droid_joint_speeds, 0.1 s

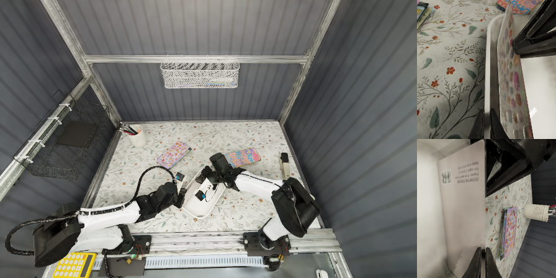R joints 39 87 45 -4 -26 -103, 252 -3 103, 21 74 -64, 37 54 75, 7. L joints -55 70 24 4 -13 -19, 213 65 65, 59 -47 -65, -54 -83 11, 6. Camera -126 -47 876, 64 -1 -77, -2 -100 0

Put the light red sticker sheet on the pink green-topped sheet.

[-0.09, -0.48, 0.16, -1.01, 0.05, -0.15, 1.00, 0.01, -0.01, 0.00, 0.00, 0.01, 0.01, 1.00]
